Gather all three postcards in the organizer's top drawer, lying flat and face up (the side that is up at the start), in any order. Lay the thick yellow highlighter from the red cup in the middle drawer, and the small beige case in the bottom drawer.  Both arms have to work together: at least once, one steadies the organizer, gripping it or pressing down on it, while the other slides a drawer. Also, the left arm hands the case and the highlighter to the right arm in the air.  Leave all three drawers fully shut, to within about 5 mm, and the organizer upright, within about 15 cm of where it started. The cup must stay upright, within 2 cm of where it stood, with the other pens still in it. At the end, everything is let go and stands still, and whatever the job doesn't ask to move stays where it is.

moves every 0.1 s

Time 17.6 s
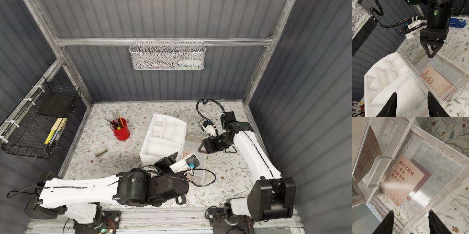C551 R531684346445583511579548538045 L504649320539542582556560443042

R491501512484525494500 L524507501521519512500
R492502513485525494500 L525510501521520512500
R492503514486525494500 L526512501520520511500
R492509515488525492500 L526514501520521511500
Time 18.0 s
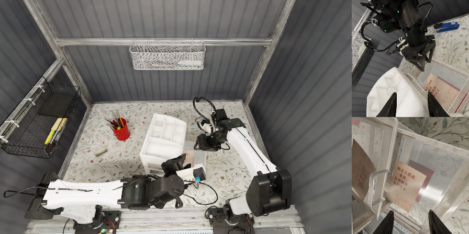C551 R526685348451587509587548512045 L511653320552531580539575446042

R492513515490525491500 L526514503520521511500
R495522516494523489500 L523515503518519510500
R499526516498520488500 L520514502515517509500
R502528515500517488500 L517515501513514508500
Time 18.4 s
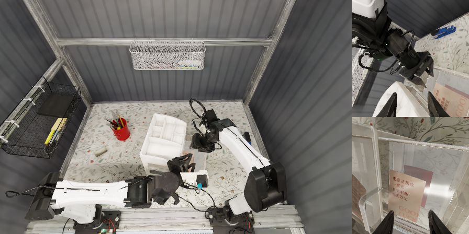C551 R523690350459591510591542494045 L516655322561523576527584453042

R504528510500512489500 L512516500508509507500
R504524508500508491500 L507518500504505507500
R503519506501506493500 L504520500501503507500
R502516505500504494500 L502522501500501507500
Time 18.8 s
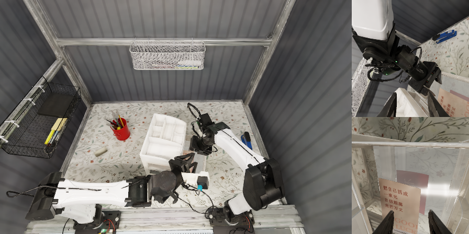C551 R522697351467594512592535484045 L518653322566517573525587457042

R502515504500503494500 L501523501499501507500
R503514504500502495500 L501524501499500507500
R503515502500501495500 L500524501499500507500
R503514501500501495500 L500524502499500507500
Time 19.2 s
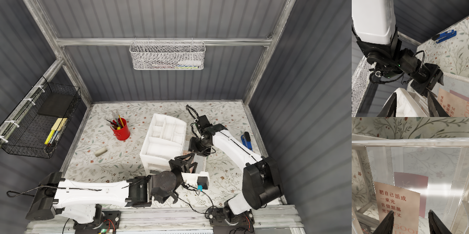C551 R521700351469594512593533482045 L518655322566518573524587457042

R503512502500500495500 L500522502499500506500
R503509502500500495500 L500516501499500505500
R504507503500500496500 L500508500
R505506503500500496500 L499503499
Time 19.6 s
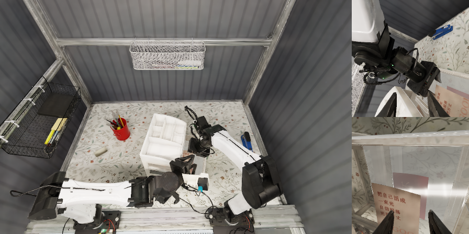C551 R521701351470595512593532482045 L518659322565521573521588457042

R505506502500500496500 L499502499
R505506502500500496500
R504504502500500497500
R503503501
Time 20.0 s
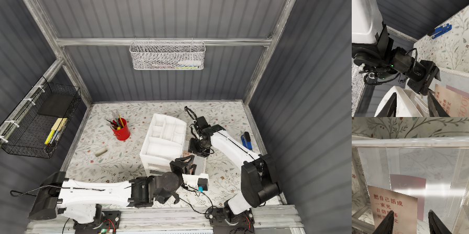C551 R522702351472595512594530481045 L518660322564522573519588456042

R502501501
hold
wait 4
R498502501
R496504502
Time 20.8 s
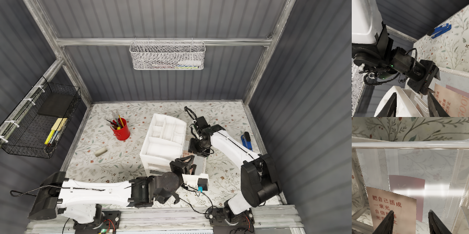C551 R522703352473596512594529482044 L518660322564523573519588456042

R495506503
R494507503
R493506502
R494504501
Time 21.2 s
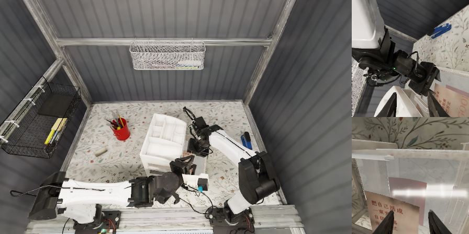C551 R521705352473596512594529482044 L518660322564523573519588456042

R496502500
R497501500
R498501500
R498501500
R498501500
R498501500
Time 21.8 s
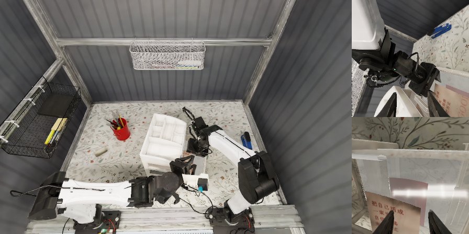C551 R520705353473596512594529482044 L518660322564523573519588456042

R498501500
hold
hold
hold
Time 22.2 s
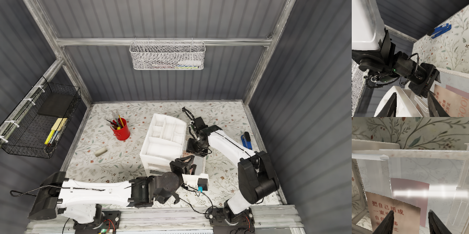C551 R520705353473595513594529482044 L518660322564523573519588456042

hold
R501502499500500500478
R501502499499500500478
R498498500500500503487
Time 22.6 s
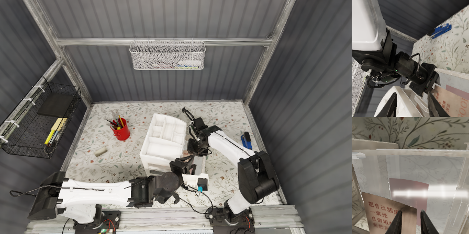C551 R520706353473596513594529482023 L518660322564522573519588456042

R494494501501500506500
R492489501502500511500
R491484501503500517500
R491479501504500521495
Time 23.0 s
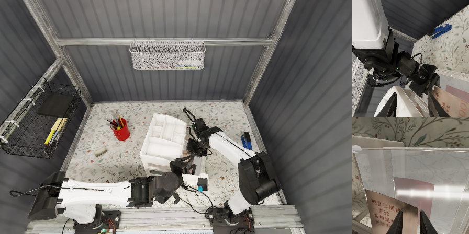C551 R518705352466593513591536482020 L518660322564522573519588456042

R491475502505500524495
R487472504506499526495
R484471505507498527500
R481471505508498528500
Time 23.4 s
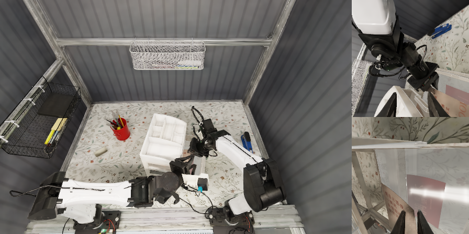C551 R517702352450585516583553481015 L518660322564522573519588456042

R480472505508498528500
R484476504506498522486
R488481503504498515486
R494487502502499508494
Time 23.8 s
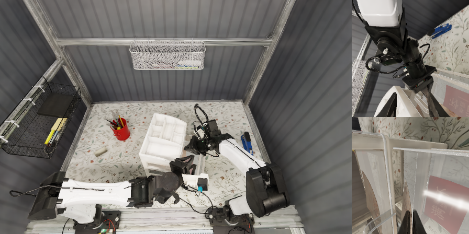C551 R511695354430568520568573489002 L518660322564522573519588456042

R502497500498502502500
R513495497498503500500
R521489496498503499500
R538475494498502499500
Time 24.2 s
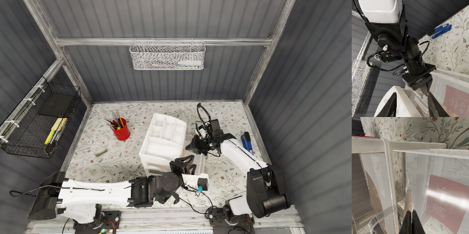C551 R514694354430568520567573485000 L518660322564522573519588456042

R549462491
R555449490502499500500
R552441485503496502500
R542446481500501507500
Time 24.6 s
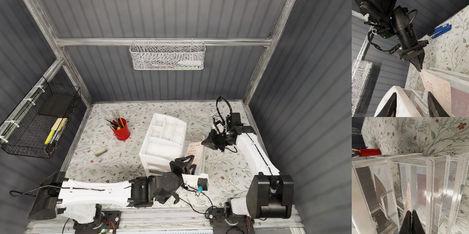C551 R534682355434570525567571479000 L518660322564522573519588456042

R533454479497506511500
R519465478494510514500
R510467482493513516500
R507466488495516517500
